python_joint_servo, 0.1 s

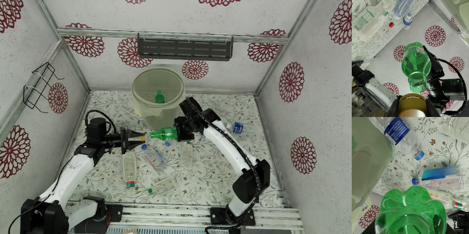R joints 33 101 97 -62 -17 113, 319 -36 213, 21 45 -87, -93 -18 -31, 57. L joints -8 68 44 -7 63 -105, 270 116 241, 26 -94 -24, 70 2 72, 29. Camera -92 -26 956, 56 0 -83, 2 -100 2
right.servo_j([0.580, 1.758, 1.698, -1.085, -0.291, 1.967])
right.gripper.move(0.057)
left.servo_j([-0.143, 1.185, 0.763, -0.123, 1.093, -1.829])
left.gripper.move(0.029)

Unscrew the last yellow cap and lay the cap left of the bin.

right.servo_j([0.559, 1.741, 1.807, -1.076, -0.287, 1.951])
right.gripper.move(0.036)
left.servo_j([-0.138, 1.278, 0.899, -0.396, 0.925, -1.831])
left.gripper.move(0.014)
